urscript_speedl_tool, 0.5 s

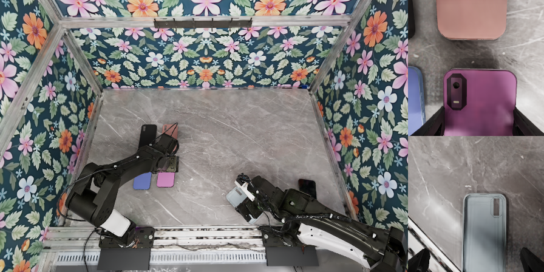R 155 883 238, -38 88 28, 72 10 68, 95. L -167 935 407, 3 95 31, 100 -2 -2, 72. Camera 970, -1 86 51, 100 1 0

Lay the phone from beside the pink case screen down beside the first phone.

speedl(in_tool([-0.015, -0.003, 0.015, -0.08, -0.05, -0.10]), a=5) # right
rq_move(0) # right
speedl(in_tool([-0.006, 0.000, 0.016, 0.00, 0.00, 0.00]), a=5) # left
rq_move(109) # left
